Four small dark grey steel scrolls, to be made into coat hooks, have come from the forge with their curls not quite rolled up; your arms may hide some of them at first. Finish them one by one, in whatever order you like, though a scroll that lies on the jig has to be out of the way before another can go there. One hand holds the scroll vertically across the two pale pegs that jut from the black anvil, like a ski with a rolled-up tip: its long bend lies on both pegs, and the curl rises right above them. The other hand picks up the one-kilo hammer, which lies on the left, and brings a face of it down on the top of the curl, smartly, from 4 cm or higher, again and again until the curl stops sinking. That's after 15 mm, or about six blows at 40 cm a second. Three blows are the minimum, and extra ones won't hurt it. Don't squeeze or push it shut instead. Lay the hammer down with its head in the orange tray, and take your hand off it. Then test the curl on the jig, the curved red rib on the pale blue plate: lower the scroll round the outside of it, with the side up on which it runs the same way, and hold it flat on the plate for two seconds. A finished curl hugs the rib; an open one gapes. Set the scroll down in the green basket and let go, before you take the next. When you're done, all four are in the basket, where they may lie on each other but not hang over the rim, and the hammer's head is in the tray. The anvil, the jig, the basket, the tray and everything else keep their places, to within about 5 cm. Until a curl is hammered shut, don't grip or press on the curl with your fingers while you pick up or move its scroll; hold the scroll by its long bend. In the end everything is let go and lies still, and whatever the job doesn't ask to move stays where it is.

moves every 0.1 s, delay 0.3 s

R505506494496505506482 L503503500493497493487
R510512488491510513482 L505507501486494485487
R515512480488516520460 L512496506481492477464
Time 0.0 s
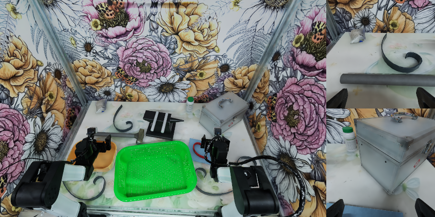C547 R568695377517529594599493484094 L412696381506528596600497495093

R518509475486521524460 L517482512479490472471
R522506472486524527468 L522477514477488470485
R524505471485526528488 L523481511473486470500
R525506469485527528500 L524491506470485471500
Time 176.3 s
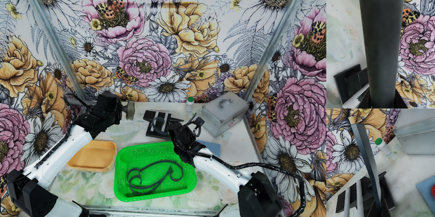C547 R529669373522549584571552452004 L441648386500558581516420558026

R536491476480511519497 L449550458462491514490
R533493480482512520497 L448555456459491514490
R531497485484513521497 L447557451457491514490
R529503489484514521497 L446555447456492514490
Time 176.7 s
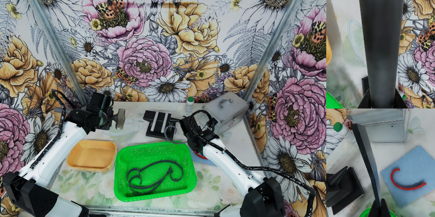C547 R544676363525578557563531429004 L429657378489577563515438577026

R527507492485515521497 L448553446457493514490
R526509496487516520497 L450553444457494513490
R526511500489516520497 L458554450462495512490
R526514504490517519497 L466557453466497510490
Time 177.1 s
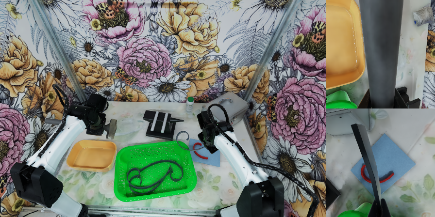C547 R559683354519595526546515413004 L416671373480590538509464593026

R525517512494516516497 L476552453470499509490
R526521517497515511497 L483544455473500508490
R523526519501512504497 L486530455475500508490
R516525521506509502497 L486521454475500508490
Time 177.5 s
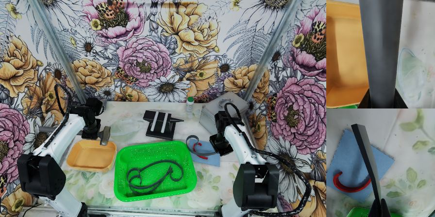C547 R568693350502600502528502404004 L407684370475594523505478597026

R506517515508505501497 L486517453475500508490
R501512511507504501497 L485517452475500508490
R499502513508503501497 L485517451474500508490
R500495516509503500497 L485517451474500508490
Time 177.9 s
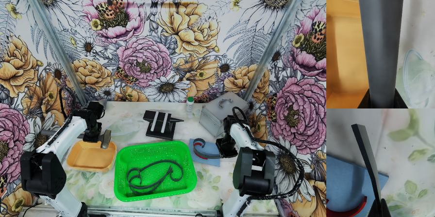C547 R575706349500600492519493402004 L407687370475594523505478597026

R500491518509503500497 L485516451474500508490
R500490517509503500497 L485517451474500508490
R500490516509504500497 L486515452475500508490
R500489516509504500497 L487512454476500508490
